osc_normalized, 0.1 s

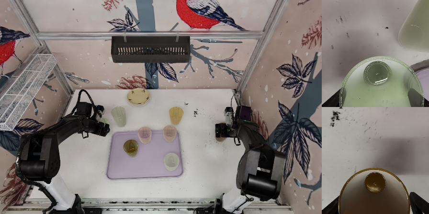R 377 -390 85, 49 2 -87, 2 -100 -1, 88. L 414 280 53, 43 -14 -89, -28 -96 2, 88. Camera -113 -54 881, 64 0 -77, 0 -100 0

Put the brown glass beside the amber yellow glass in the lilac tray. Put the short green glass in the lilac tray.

[0.007, -0.002, -0.006, 0.000, 0.000, 0.000, -0.99, 0.009, -0.002, -0.003, -0.003, -0.003, -0.004, -0.93]
